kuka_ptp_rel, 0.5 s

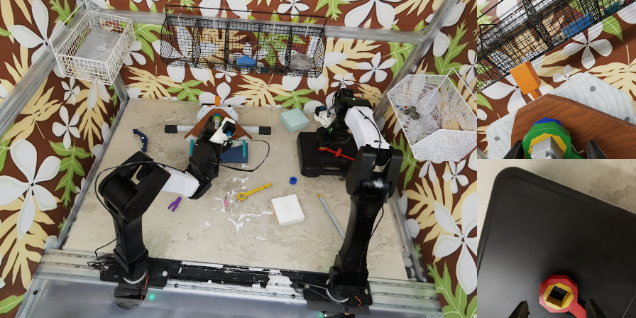R joints -1 128 117 -66 -5 -25, 491 -294 94, 21 8 -97, 41 -91 1, 45. L joints -36 107 46 71 -35 36, 443 103 215, 99 -2 13, 5 -86 -51, 50. Camera -158 2 876, 57 2 -82, 8 -100 3

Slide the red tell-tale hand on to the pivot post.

R: PTP_REL {A1 -0.01, A2 -0.06, A3 -0.12, A4 0.00, A5 0.01, A6 0.05}
R: GRIP(46.1)
L: PTP_REL {A1 -2.94, A2 -2.86, A3 -5.86, A4 3.45, A5 -2.54, A6 1.01}
L: GRIP(50.6)
